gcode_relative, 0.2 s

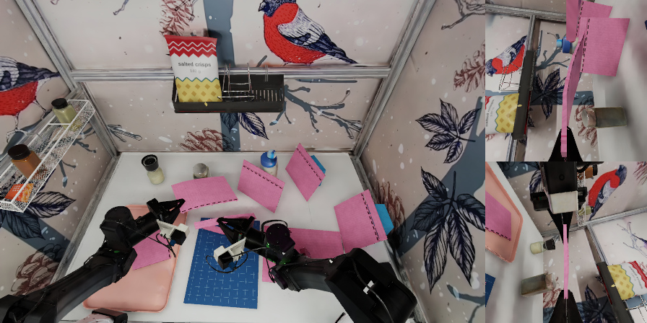R 272 26 211, 46 89 3, 19 -14 97, 2. L 331 156 216, 73 -68 -10, -14 0 -99, 2. Camera -86 -64 875, 67 4 -74, 4 -100 -2

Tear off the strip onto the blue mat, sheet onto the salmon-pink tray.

T1 G91 G1 X4.6 Y0.6 Z-22.9 A-1.7 B5.8 C-3.3 S0.0
T2 G91 G1 X-11.0 Y7.9 Z-4.0 A0.6 B2.8 C6.9 S0.0
